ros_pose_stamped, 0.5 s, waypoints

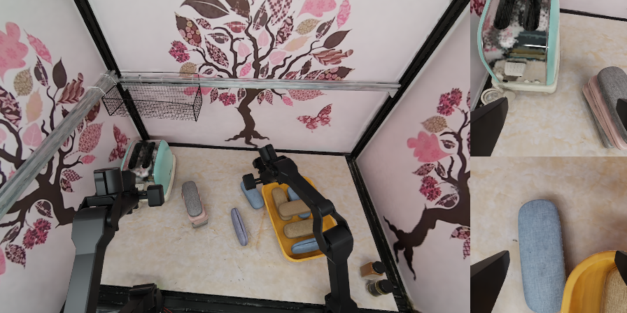R 464 -57 117, 36 25 -90, 39 -91 -10, 85. L 285 353 291, 70 12 -70, 16 -99 0, 86. Camera -43 18 885, 64 4 -77, 6 -100 0
right_pose: {position: {x: 0.4643, y: -0.0572, z: 0.1168}, orientation: {x: -0.956, y: -0.186, z: -0.207, w: 0.092}}
right_gripper: {position: 0.0848}
left_pose: {position: {x: 0.2850, y: 0.3530, z: 0.2911}, orientation: {x: -0.920, y: -0.074, z: -0.383, w: 0.034}}
left_gripper: {position: 0.0858}

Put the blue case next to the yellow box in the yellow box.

right_pose: {position: {x: 0.4704, y: -0.0119, z: 0.0886}, orientation: {x: -0.890, y: -0.410, z: -0.182, w: 0.076}}
right_gripper: {position: 0.0850}
left_pose: {position: {x: 0.2850, y: 0.3531, z: 0.2912}, orientation: {x: -0.920, y: -0.074, z: -0.383, w: 0.034}}
left_gripper: {position: 0.0860}
